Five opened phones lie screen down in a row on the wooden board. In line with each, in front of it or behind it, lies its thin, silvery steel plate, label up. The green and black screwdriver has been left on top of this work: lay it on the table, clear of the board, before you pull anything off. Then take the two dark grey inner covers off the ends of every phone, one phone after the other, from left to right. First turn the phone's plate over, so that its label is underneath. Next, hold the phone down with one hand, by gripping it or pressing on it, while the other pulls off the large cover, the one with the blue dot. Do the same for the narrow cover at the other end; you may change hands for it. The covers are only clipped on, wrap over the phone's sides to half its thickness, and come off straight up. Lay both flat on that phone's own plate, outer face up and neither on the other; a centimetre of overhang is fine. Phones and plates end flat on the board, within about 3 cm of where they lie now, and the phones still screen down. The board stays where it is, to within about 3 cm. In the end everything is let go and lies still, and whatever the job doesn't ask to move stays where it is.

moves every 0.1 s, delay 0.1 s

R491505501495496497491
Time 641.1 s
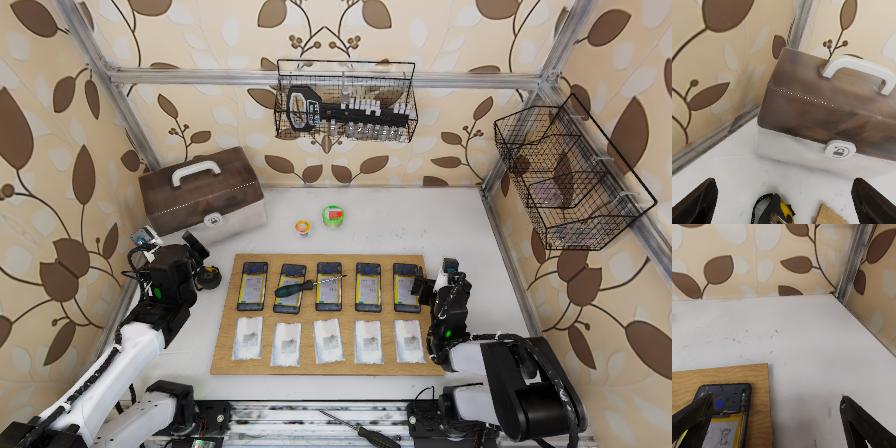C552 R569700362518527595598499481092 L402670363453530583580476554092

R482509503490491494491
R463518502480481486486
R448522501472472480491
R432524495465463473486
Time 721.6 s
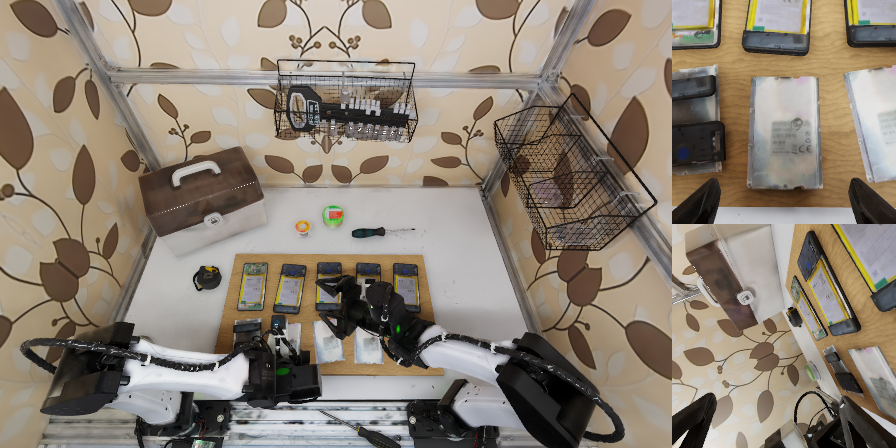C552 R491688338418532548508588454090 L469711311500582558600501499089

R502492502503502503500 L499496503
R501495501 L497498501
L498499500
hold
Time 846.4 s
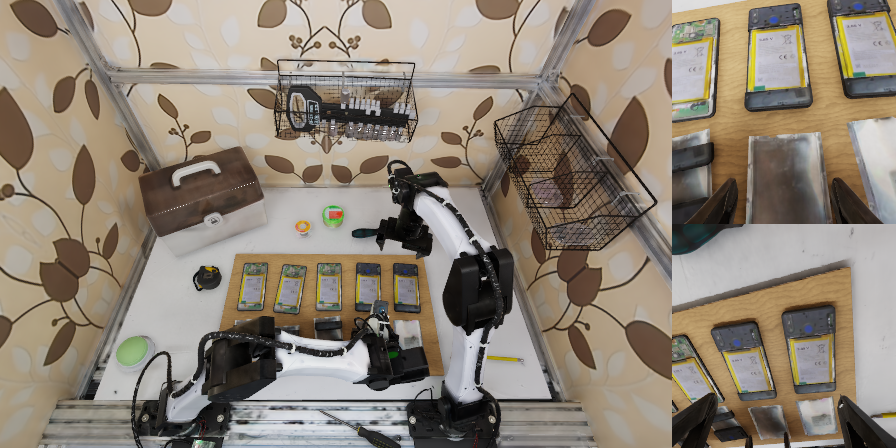C552 R543691372498600501596502472088 L522712327502571570598511485059

R479519514500491502500 L512476560505538531468
R472526516499488502500 L517479563505542533478
R466531514498486501500 L523482561504546533473
R464533512498486500500 L525489559503548533484
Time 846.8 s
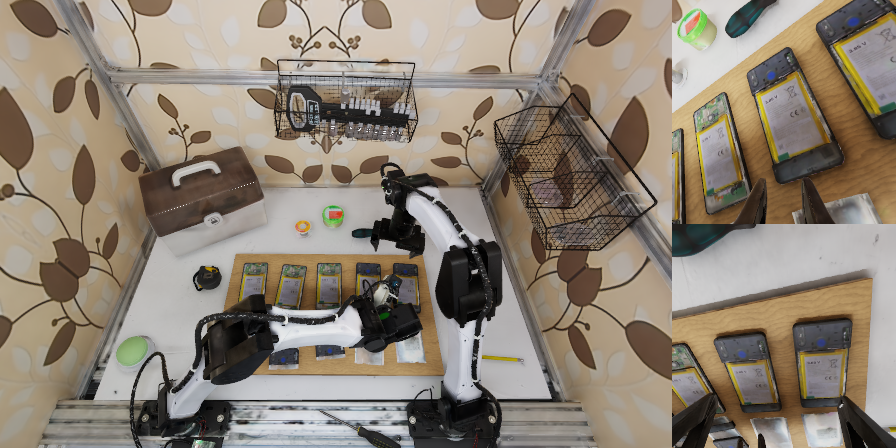C552 R539698375497600499597502477088 L521707346501570572580542458018

R467532508497488498500 L523507551500544532494
R469531505496490497500 L520519544499539529500
R476522502497492498500 L515519530498528520500
R483514499498494499500 L510513518498518512500
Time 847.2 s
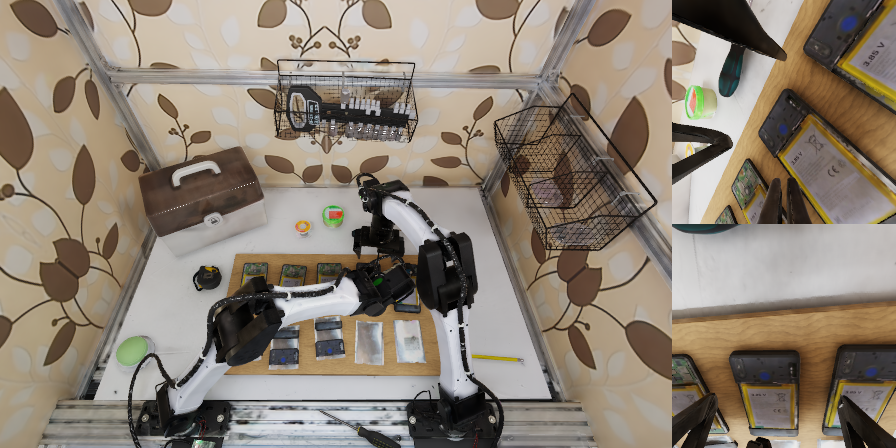C552 R528709378499600494599500488088 L522710363502571570541563434003

R492505498499496499500 L511501509499511503500
R495500500501497500500 L514493505500507497500
R496500500 L514492504500504494500
R497501498 L514492504500502493500
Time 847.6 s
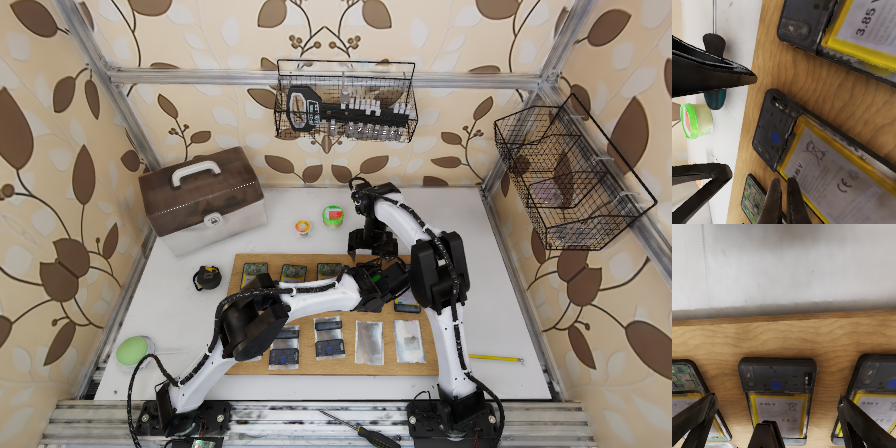C552 R526711378500600493599500490088 L521714365501573568525566429003

R497501498 L513492504500501492500
R497501498 L513491504500501492500
R498501498 L512492504500501493500
R498501498 L509493503500501495500
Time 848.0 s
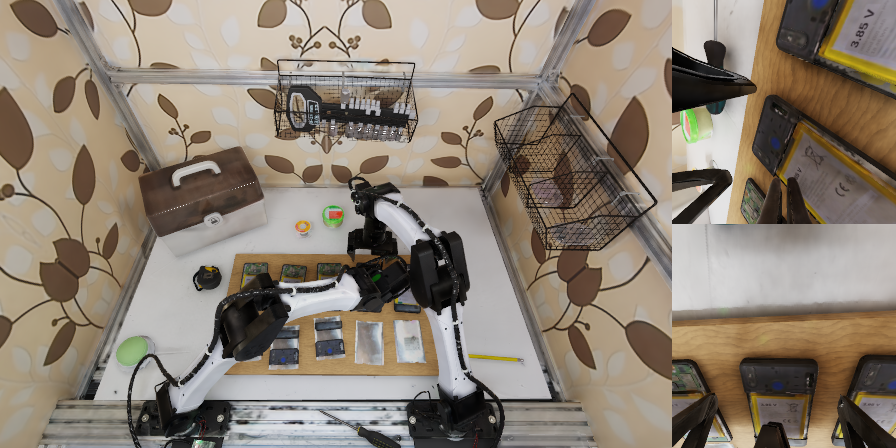C552 R525711378499600493600500491088 L523713366504573568526565429003

R500501498 L505495502500500497500
R501501498 L501498501
R501501498
R501500499
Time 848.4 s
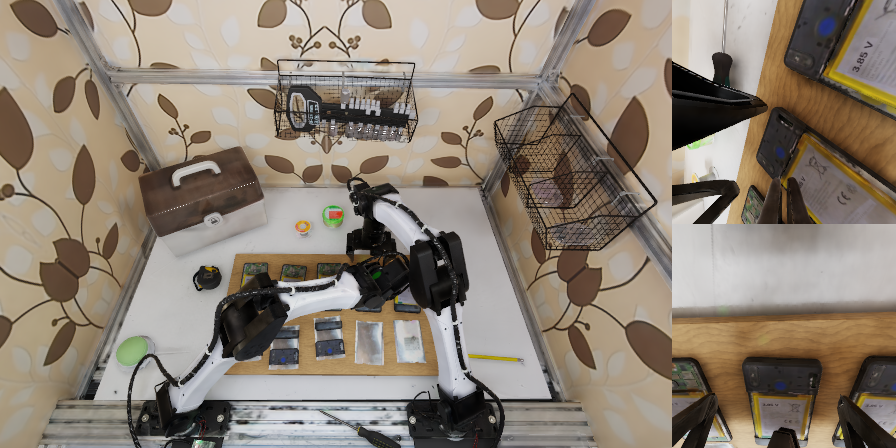C552 R525712377499600493600500492088 L525712367507573568528564429003

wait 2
R500502500 L500501500500500500500
R499505499502501500500 L501502501501500499500
R499512496 L502507501
R499515495 L502512501
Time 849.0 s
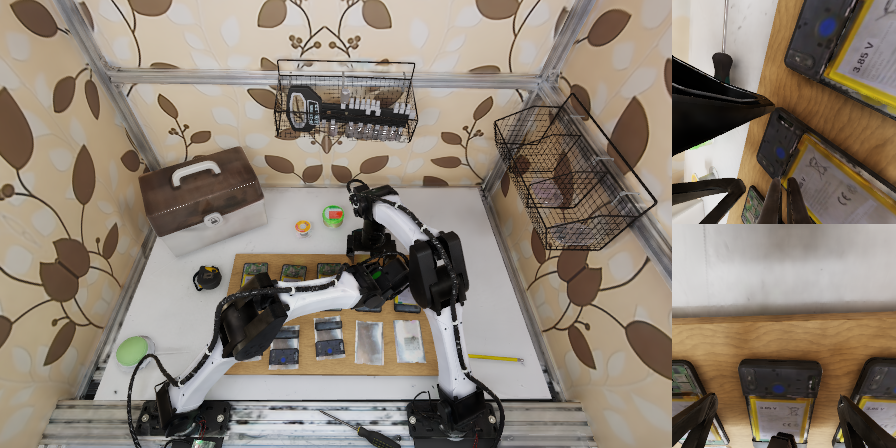C552 R525714376500600492600499493088 L525712367507573568528564429003

R498509499503502501500 L500518499
R498502504505502502500 L498525498
R497498506505502502500 L495527497499501503500
R498500505504502502500 L493526496498501504500
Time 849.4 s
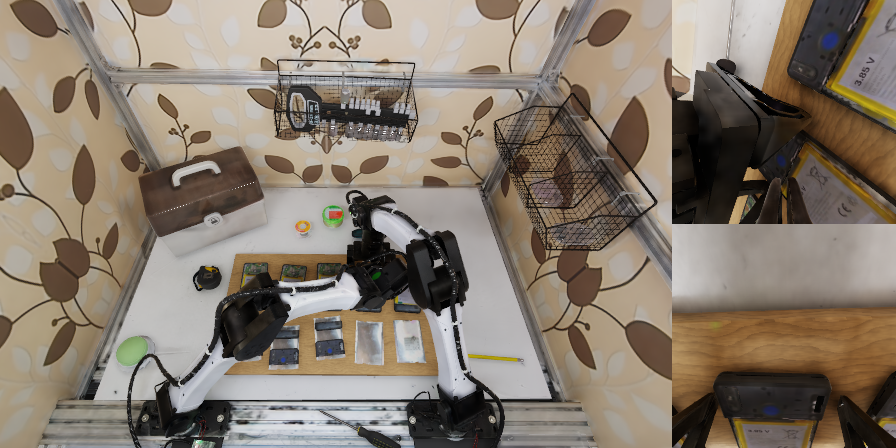C552 R526720374501599490600498493088 L526713367509571569530564430003

R498501504503502501500 L493524495497501505500
R499504503502502501500 L493523494497501505500
R499503503502502501500 L489532490494502507500
R499503503 L485540486491503510500
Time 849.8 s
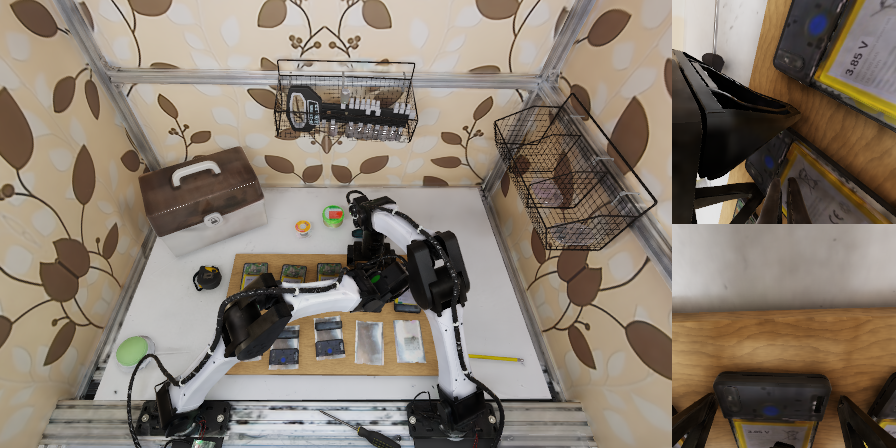C552 R526720374501600491600498493088 L526716367508573568529564429003

R499503503 L481547481489503512500
R499503502 L476552478486503514500
R499503502 L476552478487503514500
R499503502 L476551479487503514500
R499503502 L477551479487503514500
R499503502 L477551479487503514500
R499503502 L477551479487503514500
R499503502 L477550479487503513500
R499503502 L477550479487503513500
R499503502 L477551479487503513500
R499498505 L477551479487503514500
R499492508 L477551479487503514500
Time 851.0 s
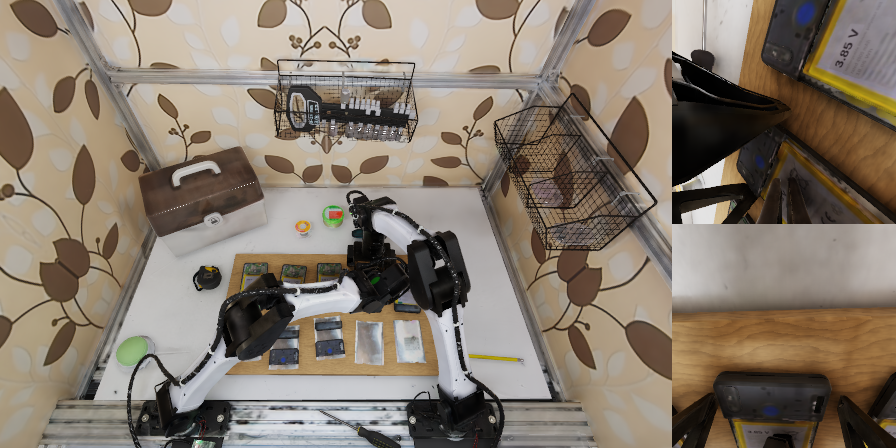C552 R526720374501600491600498493088 L525718366508573567528563428003

R499494508 L476551479487503514500
R499496507 L477551479487503513500
R501500502 L477550479487503513500
R502501501 L477551479487503514500
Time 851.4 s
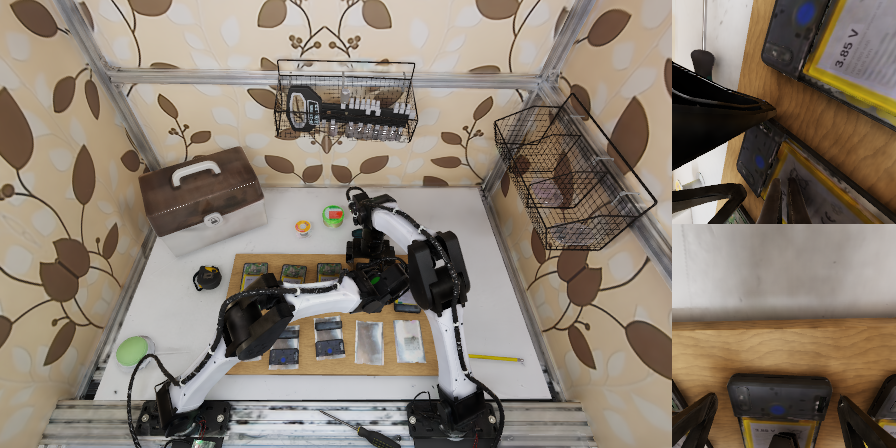C552 R525719376500600494600500493088 L525718366508573567528563428003

R502501501 L476551479487503514500
R502501501 L477551479487503514500
L477550479487503513500
L477550479487503513500
L477551479487503514500
L477551479487503514500
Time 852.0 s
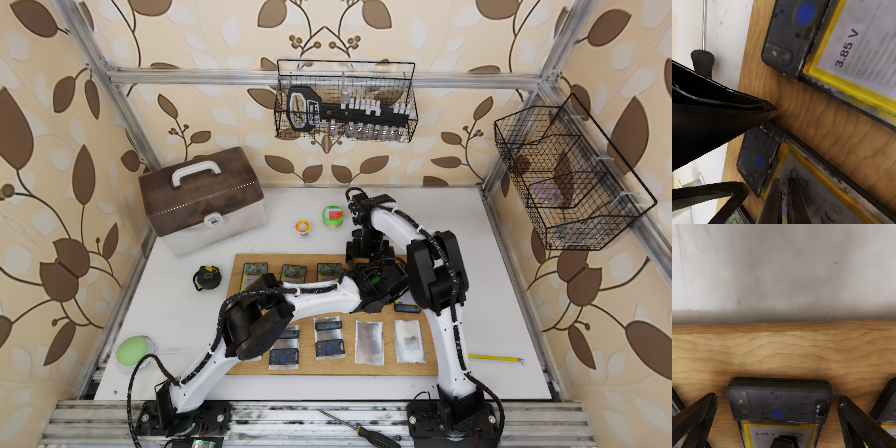C552 R525719376500600493600499493088 L525718366508573567528563428003

L477551479487503514500
R500500499500500500460 L477550479487503513500
R500500500500500500460 L477550479487503513500
R500500500500500500460 L477551479487503513500
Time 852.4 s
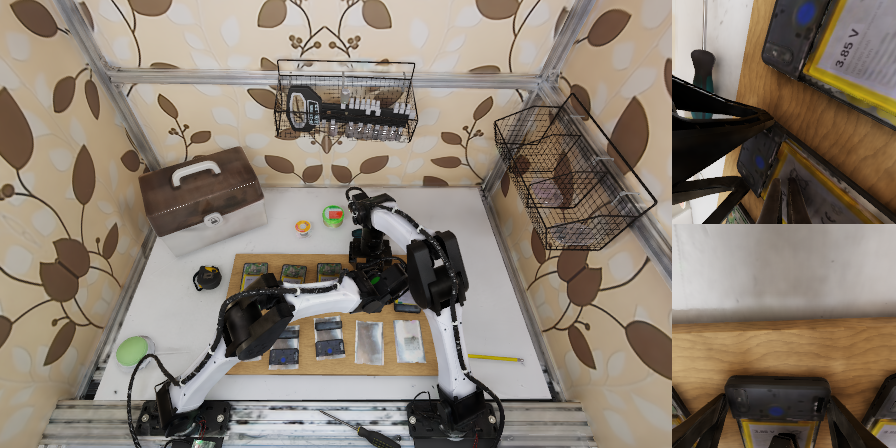C552 R525719376501600492600499492072 L525718366508573567528563428002

R499500500500500500460 L477551479487503514500
R499500500500500500460 L477551479487503514500
R499500500497500501490 L477551479487503514500
R499499500494500501490 L477550479487503513500
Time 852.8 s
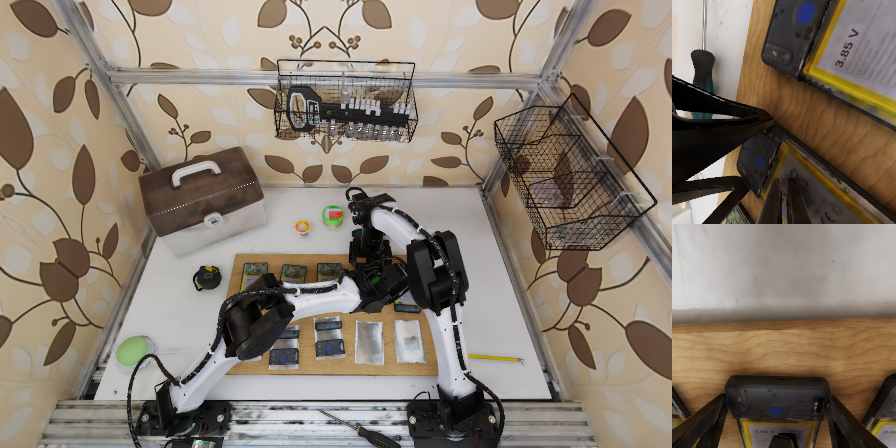C552 R525719376501600492600499492072 L525718366508573567528563428002

R500498500491500501490 L477550479487503513500
R500498500490500502490 L477551479487503513500
R500498500491500503490 L477551479487503514500
R500497499491500503490 L477551479487503514500
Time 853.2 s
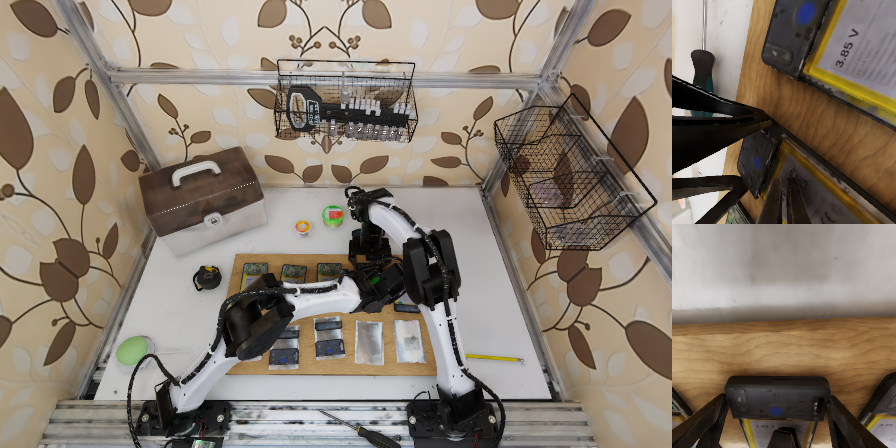C552 R525719376502599483600497492072 L525718366508573567528563428002

R500496499494500503490 L477551479487503514500
R500495499496500502490 L477551479487503513500
R500492499 L477550479487503513500
R500489499 L477551479487503514500
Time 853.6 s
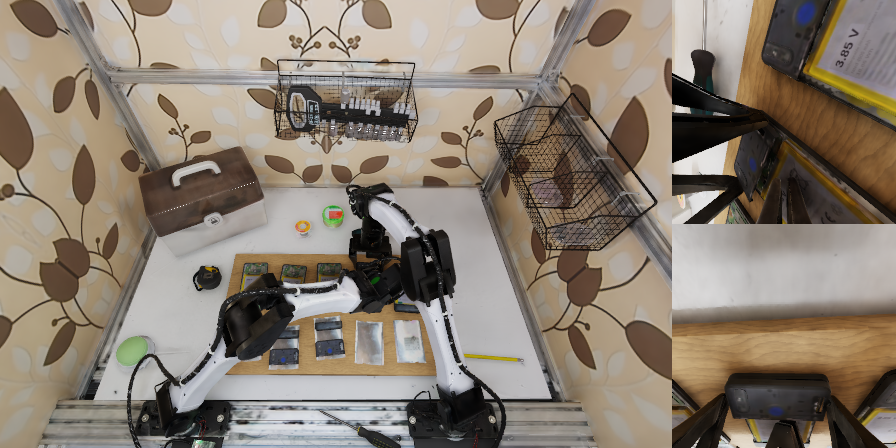C552 R525717376500598478600498491072 L525718366508573567528563428002

R501490498 L477551479487503514500
R501492497 L477551479487503514500
R502495496 L477550479487503513500
R502498496 L477550479487503513500
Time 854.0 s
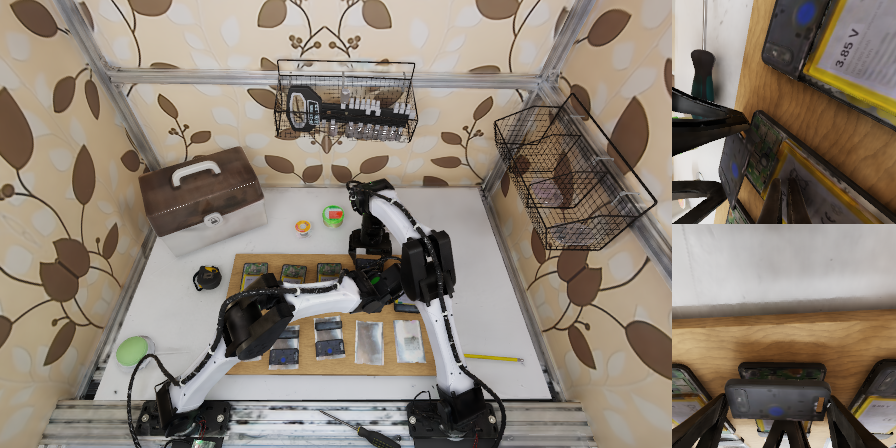C552 R524714377499598479600499491072 L525718366508573567528563428002

R502500495 L477551479487503513500
R502500496 L477551479487503514500
R501501497 L477551479487503514500
R501501497 L477551479487503514500
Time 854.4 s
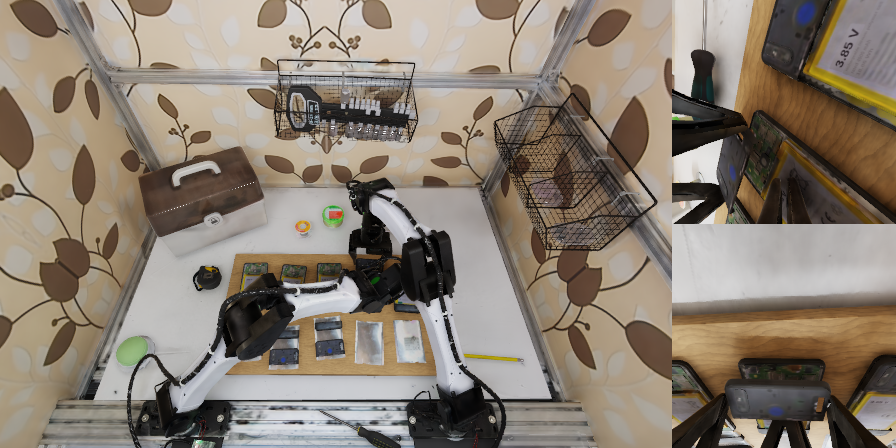C552 R524714377499598478600499491072 L525718366508573567528563428002

R501501498 L477550479487503513500
L477550479487503513500
L477551479487503514500
L477551479487503514500
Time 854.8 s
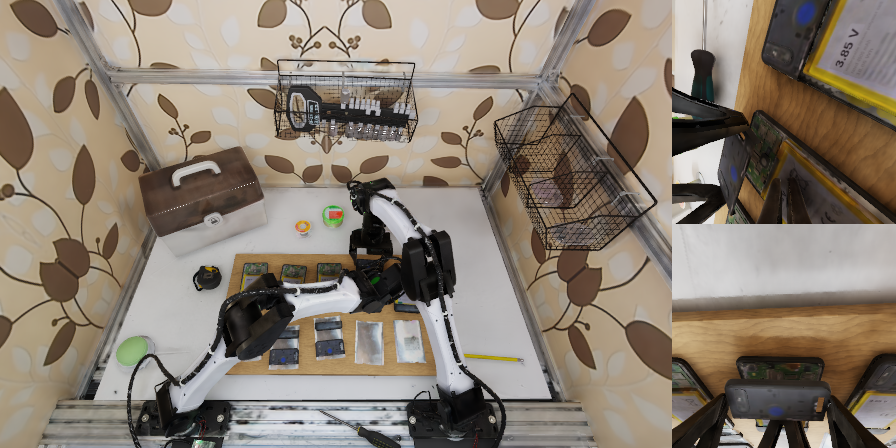C552 R525714376499597477600499491072 L525718366508573567528563428002

L477551479487503514500
R500496499 L483536485491502510500
R501491498 L489521492496501506500
R500488499 L494510497499500503500
R499486501 L498499501502499501500
